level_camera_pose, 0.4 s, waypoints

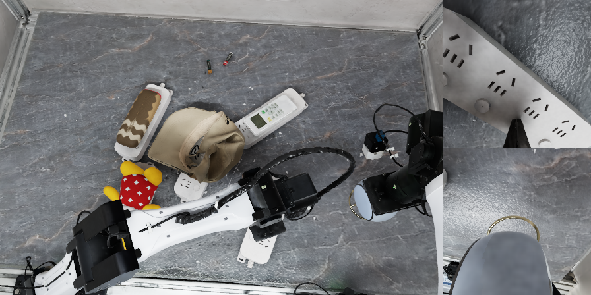R 316 697 145, 0 100 0, 97 0 23, 44. L 90 794 124, 9 100 3, 30 0 -95, 0. Camera 841, 0 94 34, 100 0 0
R579674286500600500597500523044 L523699281509600503530500405000

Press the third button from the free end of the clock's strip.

R579674286500600499597500524039 L522693280507600502530500405000
